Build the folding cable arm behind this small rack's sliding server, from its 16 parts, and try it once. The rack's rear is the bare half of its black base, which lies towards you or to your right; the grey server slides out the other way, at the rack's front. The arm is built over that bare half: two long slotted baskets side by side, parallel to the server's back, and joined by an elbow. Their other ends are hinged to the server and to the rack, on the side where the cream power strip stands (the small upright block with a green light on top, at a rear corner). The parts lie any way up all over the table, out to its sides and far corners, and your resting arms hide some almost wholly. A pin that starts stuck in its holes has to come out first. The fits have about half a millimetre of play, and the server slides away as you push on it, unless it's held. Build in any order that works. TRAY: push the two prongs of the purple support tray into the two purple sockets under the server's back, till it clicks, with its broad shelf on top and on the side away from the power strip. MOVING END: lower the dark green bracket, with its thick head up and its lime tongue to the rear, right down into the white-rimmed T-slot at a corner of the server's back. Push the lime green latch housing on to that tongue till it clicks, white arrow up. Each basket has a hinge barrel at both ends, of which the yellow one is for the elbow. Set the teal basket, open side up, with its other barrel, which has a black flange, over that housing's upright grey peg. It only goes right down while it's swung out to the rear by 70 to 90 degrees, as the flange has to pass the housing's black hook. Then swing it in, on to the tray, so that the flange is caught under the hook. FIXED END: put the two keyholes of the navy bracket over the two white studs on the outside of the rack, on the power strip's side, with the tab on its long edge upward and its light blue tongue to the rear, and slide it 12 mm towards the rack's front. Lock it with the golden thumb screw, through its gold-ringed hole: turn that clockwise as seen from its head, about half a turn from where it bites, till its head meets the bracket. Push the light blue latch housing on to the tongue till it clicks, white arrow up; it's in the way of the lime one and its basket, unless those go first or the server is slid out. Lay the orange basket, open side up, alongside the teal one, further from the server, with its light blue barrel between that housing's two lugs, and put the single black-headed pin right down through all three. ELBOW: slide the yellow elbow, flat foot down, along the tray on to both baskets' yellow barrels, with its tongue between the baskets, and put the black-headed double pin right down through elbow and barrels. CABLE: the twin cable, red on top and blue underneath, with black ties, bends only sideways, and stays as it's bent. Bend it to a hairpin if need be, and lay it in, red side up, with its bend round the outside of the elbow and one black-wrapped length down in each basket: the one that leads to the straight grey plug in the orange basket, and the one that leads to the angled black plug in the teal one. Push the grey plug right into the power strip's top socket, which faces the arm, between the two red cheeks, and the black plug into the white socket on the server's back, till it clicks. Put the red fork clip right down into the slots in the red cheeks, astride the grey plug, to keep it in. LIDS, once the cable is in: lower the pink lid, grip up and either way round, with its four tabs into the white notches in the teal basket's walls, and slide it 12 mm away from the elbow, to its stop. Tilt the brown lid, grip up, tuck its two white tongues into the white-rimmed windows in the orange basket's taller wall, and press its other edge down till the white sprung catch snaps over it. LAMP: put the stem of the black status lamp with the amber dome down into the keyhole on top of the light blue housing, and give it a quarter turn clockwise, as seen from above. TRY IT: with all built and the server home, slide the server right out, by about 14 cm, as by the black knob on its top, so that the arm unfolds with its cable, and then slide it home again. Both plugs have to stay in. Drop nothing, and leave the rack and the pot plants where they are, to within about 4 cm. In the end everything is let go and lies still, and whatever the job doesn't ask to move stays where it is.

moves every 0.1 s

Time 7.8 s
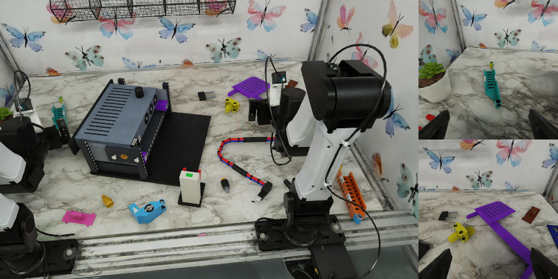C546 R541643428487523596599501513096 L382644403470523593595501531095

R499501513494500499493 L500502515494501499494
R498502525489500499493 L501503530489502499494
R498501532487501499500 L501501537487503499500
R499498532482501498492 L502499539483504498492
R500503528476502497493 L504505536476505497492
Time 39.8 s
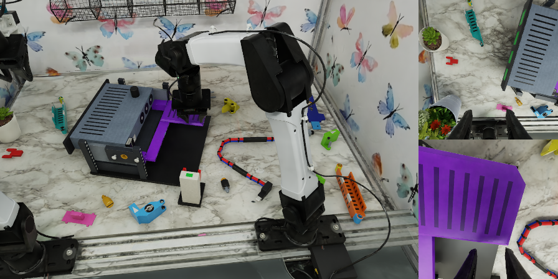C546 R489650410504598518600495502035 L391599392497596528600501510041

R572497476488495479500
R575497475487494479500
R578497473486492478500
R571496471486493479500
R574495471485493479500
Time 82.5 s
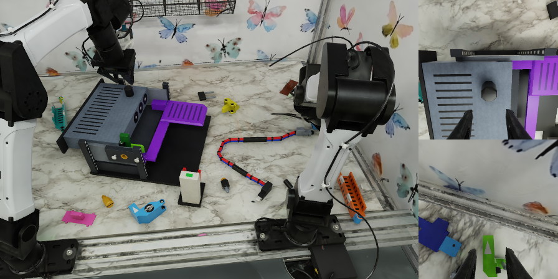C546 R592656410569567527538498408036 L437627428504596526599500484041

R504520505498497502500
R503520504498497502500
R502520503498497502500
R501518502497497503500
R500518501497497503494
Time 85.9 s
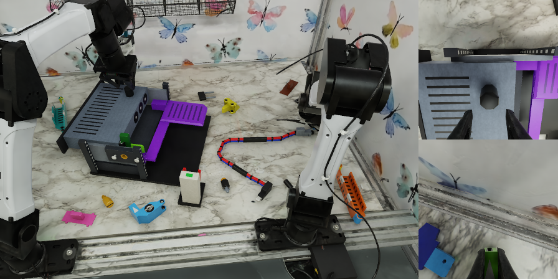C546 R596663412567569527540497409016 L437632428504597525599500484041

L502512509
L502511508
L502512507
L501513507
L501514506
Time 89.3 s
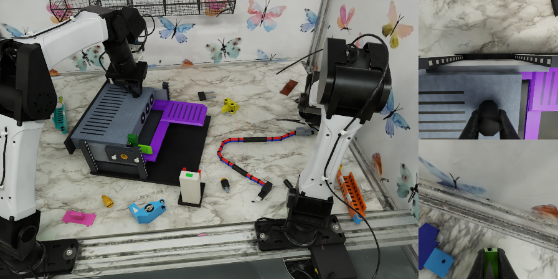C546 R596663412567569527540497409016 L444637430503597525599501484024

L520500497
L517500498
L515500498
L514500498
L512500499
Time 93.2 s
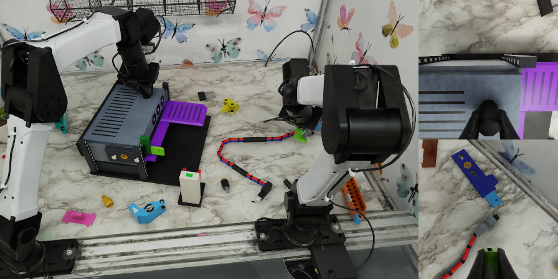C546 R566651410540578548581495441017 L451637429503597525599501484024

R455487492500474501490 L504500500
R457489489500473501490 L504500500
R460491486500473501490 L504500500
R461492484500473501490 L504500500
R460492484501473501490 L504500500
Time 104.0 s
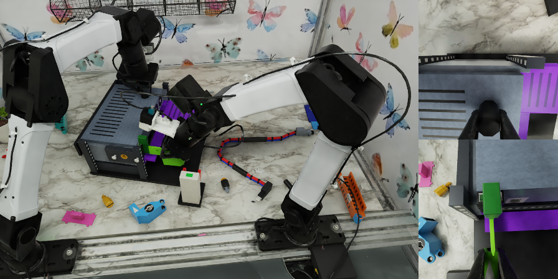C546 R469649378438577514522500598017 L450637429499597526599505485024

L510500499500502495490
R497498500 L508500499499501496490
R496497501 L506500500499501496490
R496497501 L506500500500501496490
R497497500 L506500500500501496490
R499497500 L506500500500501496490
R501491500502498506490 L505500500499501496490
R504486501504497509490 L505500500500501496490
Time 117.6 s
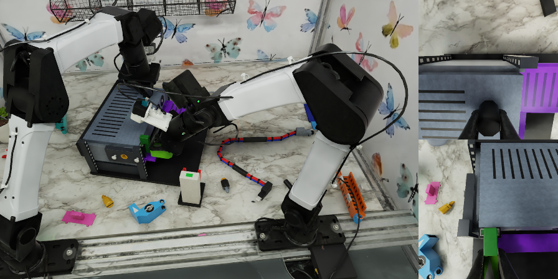C546 R462643380429568516519497598017 L451637429500597526599504485024

R501503499 L503500500
R501503499 L503500500
R501503499 L503500500
R501503499 L502500500
R501503499 L503500500
R501503499 L503500500
R500501499 L503500500
R498498500501499502490 L503500500
R498498500501499502514 L502500500
R498498500501499502507 L503500500
R498498500501499502505 L503500500
R506505500 L503500500
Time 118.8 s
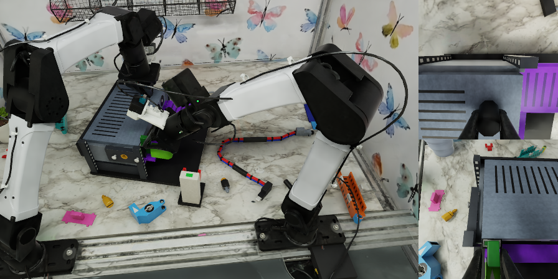C546 R459640380424563516517495598023 L451637429500597526599504485024

R510510500498502495500 L503500500
R510510500498502495500 L503500500
R510510500498502495500 L503500500
R508509499498502496500 L502500500
R506505500499502497500 L503500500
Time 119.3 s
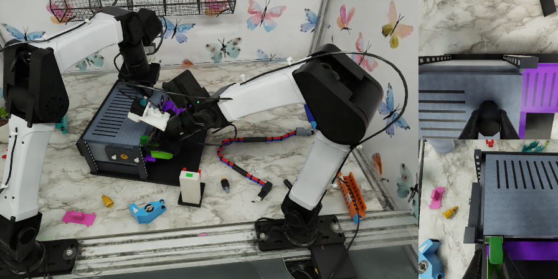C546 R460642380425565515516496599023 L451637429500597526599504485024

R505504501499501497500 L503500500
R505504501 L502500500
R504504501 L502500500
R504504500 L503500500
R504504500 L503500500
R503504500 L502500500
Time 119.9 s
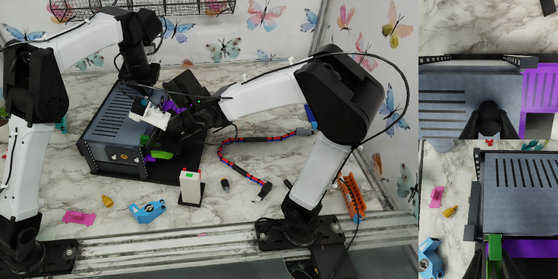C546 R461641380426565515517497598023 L451637429500597526599504485024

R502504499 L502500500
R501504499 L503500500
R501503500 L503500500
R501503500 L502500500
R500503500 L503500500
R500503500 L503500500
R500503500 L503500500
R500502500 L503500500
R500502500 L503500500
R500502500 L502500500
R500502500 L503500500
R500502500 L503500500
R500502499 L503500500500501498514
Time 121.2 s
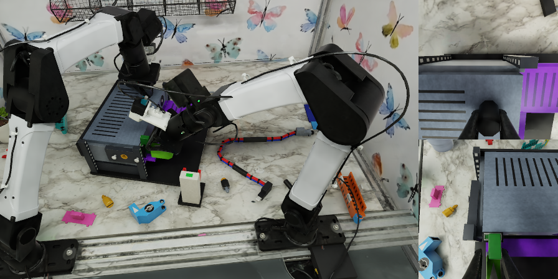C546 R461642380426566515517497598023 L451637429500597526599504485024

R500502499 L502500500500501498512
R500502499 L503500500500501498511
R500503499 L496500499
R500503499 L496499499
R501503499 L497499499
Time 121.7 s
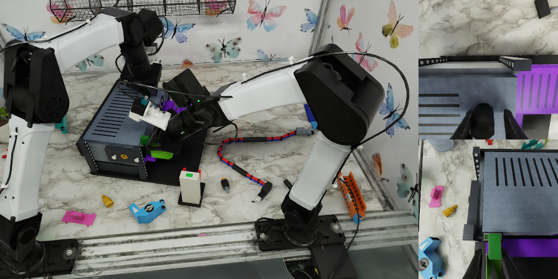C546 R461642380426566515517497598023 L453638429503596527599502484036

R501503499 L497498499
R501503499 L497499499
R501502499 L497499499
R501502499 L497499499
R501502499 L497499499
R501502499 L497499499
R501502500 L497498499
R501502500 L497499499
R501502500 L497499499
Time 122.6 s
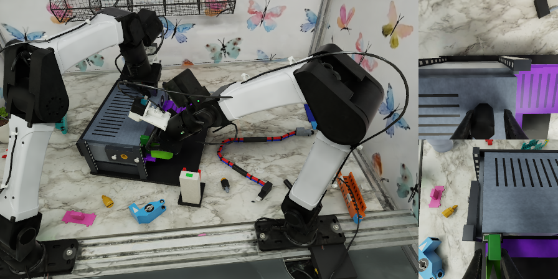C546 R461642380426566515517497598023 L453638429504596526599501484036

L497499499
L497499499
L497499499
L498499499
R509494498 L496488496
R517487496 L495477493
R525480495 L494466490
R528471494 L493459490
R516468496503499505500 L479469493501496501500
R505473497503498506500 L462482495500492503500
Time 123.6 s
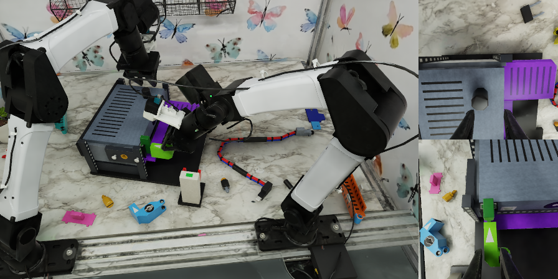C546 R471641379433572515520499598023 L453628427508596526598496483036

R495477498504497508500 L446494496498490505500
R491475501505497509500 L437499499499487506494
R490474501505497510500 L435500500501487506494
R490474502505497510500 L440500499502488506500
R490475502505498510500 L444499499504489505500
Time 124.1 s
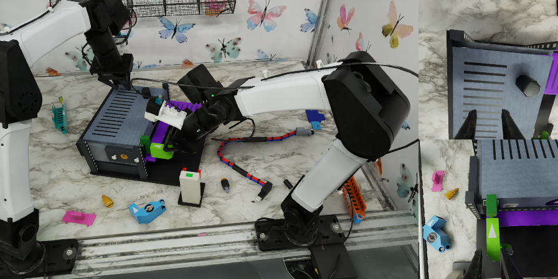C546 R472640378432572514519499598023 L434629424504597522600497496031

R490478502505498508500 L445501500504489505500
R492484503504499506500 L444505500504488505500
R494491503502499504500 L445508503504488505500
R496494503 L445511504503488505500
R497496502 L446512505503488505500
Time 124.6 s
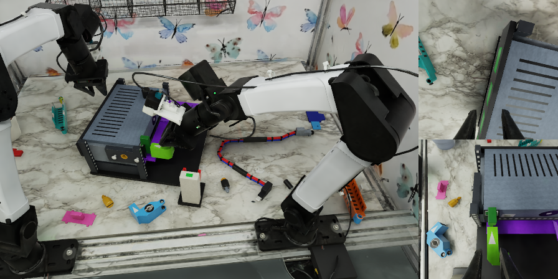C546 R470636378427567515518497598023 L417634423501597523600497509031

R498497501 L448515507503489505500
R499498501 L449517508503489505500
L451518510503489506500
R500499502 L451519509503489506495
L451522508502489506495
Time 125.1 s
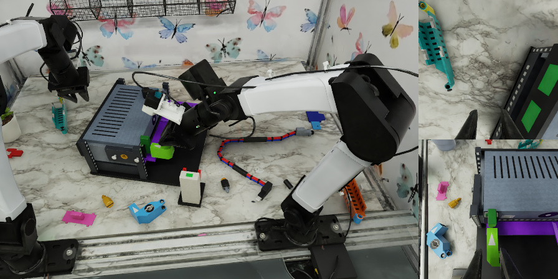C546 R470635378427566515518497598023 L402641425498597525598496521028

L452525505501490506500
L461521504500492506500
L466521502500493506500
L470521500499494505500
L470523498497493505500
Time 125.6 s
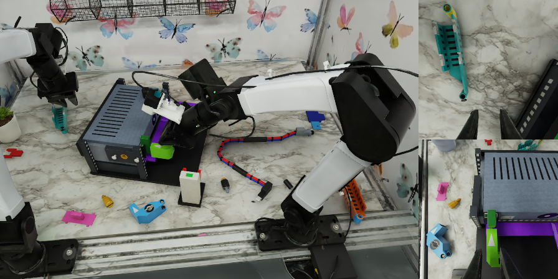C546 R469635378427566515518497598023 L392646426496596528596496528027

L470521497497493505500
L473519498497494505500
L476520496496495505500
L477519495496495505500
L477519495496495505500
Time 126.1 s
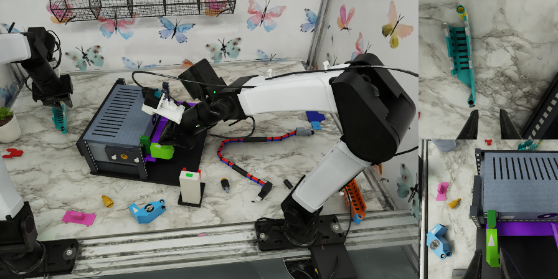C546 R469635378427566515518497598023 L387649426495596528595496531027

L477519494496495505500
L478519495496495505500
L481517495495495505500
L483516495495496505500
L484515494495496505500
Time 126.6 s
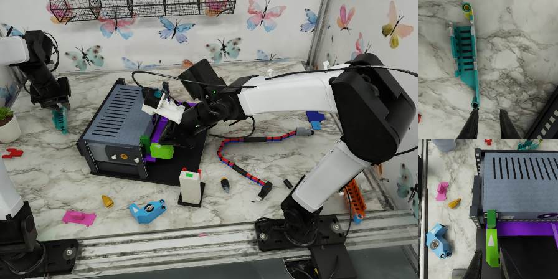C546 R469635378427566515518497598023 L385650426495596528595496532027

L484513495496496505500
L485512494496496505500
L485513494496496505500
L486512494496496504500
L489508496497497504500
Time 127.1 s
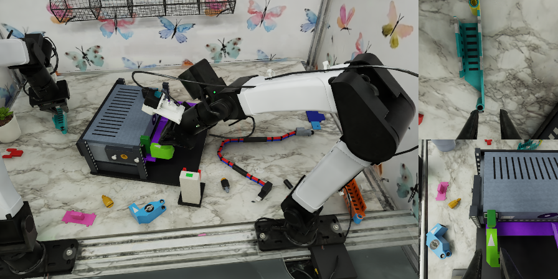C546 R469635378427566515518497598023 L383653425492596526594498534027

L494503498498498503500
L498500499
hold
hold
L502499500
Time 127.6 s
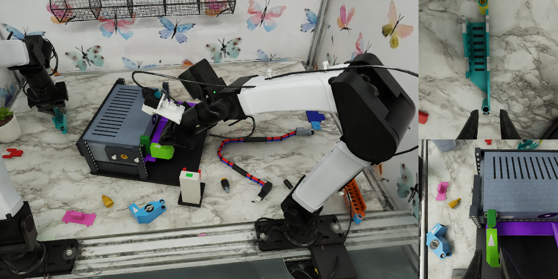C546 R470635378427566515518497598023 L381654425489596525594501535027

L502499500
L502499500
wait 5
L500499501
L500509504
L499518507
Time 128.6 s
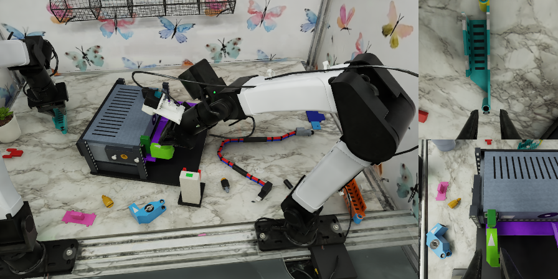C546 R470635378427566515518497598023 L381655425490597524593501536027

L499518507
L499520507
L499519506
L499518505
L499519503501501499495
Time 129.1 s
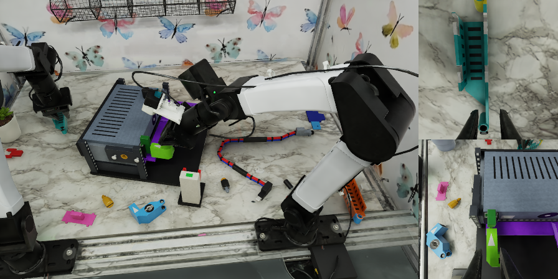C546 R470635378427566515518497598023 L381661427490597524593501536026

L499517502501501499495
L499515502
L498512501
L498512500
L498513500
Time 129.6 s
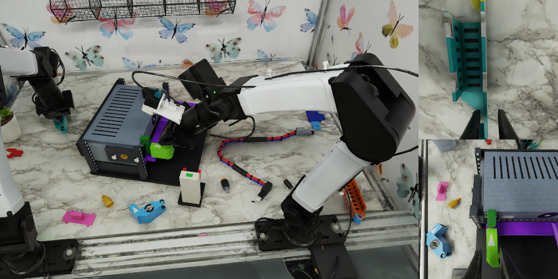C546 R470635378427566515518497598023 L381664429490596525593501536022

L498515499
L498513499
L498510497
L498507497
L498505497
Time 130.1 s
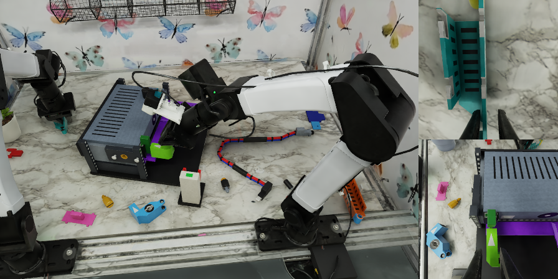C546 R470635378427566515518497598023 L381667429490596525593501536022

L498505497
L498505497
L498504497
L499502499
hold
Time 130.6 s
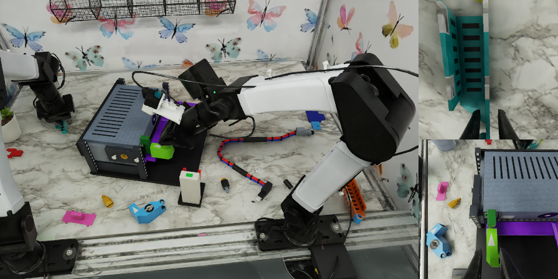C546 R470635378427566515518497598023 L380668428490596525593500535022

hold
hold
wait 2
L500500499500500500494
L500500499500500500494
L500500499500500500489
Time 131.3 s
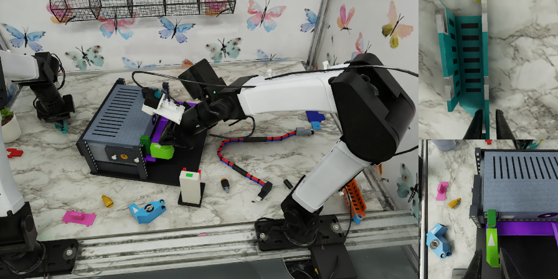C546 R470635378427566515518497598023 L380668428490596525594500535015

L500499500500500500491
L500499501500500500493
L500499501500500500495
hold
hold
hold
L500499500500499501504
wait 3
R510498497507497499500 L501484501500500500500
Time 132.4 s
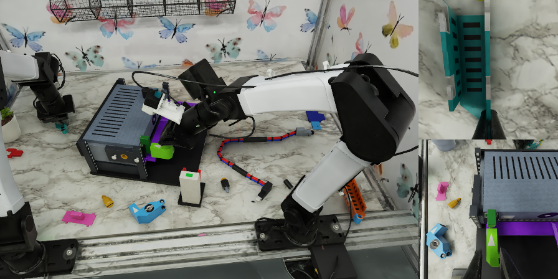C546 R470635378427566515517496598023 L380668428490596525594500535004

R520496495514494498500 L502469501
R520496495513494498500 L502469501
R522500494513494497500 L510462504502505500500
R521505495512495496500 L517457504502508500500
R525510493513494495500 L524447506502511500500
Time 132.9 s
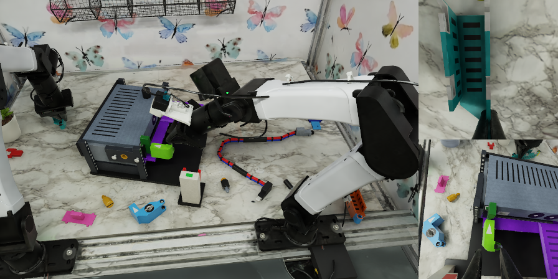C546 R475632377425563520510481598023 L382661429491597521595502533004

R521508494511496495500 L523451507504510500500
R519507495512495496500 L525451503503512500500
R519508495512495495500 L526454496502513500500
R523510493514495495500 L529451495501514500500
R519508495511496495500 L525456496502512500500
